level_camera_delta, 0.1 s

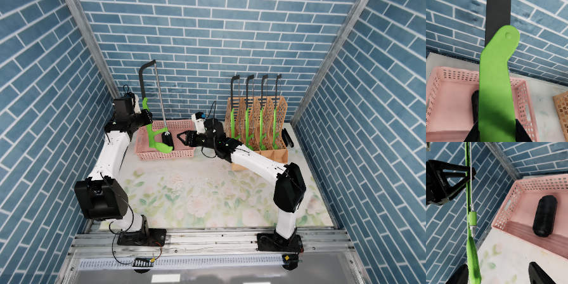R -101 608 518, -82 33 46, 56 62 55, 60. L -280 584 616, 13 52 85, 93 -36 8, 29. Camera 882, 4 78 63, 100 -5 0

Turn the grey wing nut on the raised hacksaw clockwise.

R479496495495495503499 L500509501498499499471
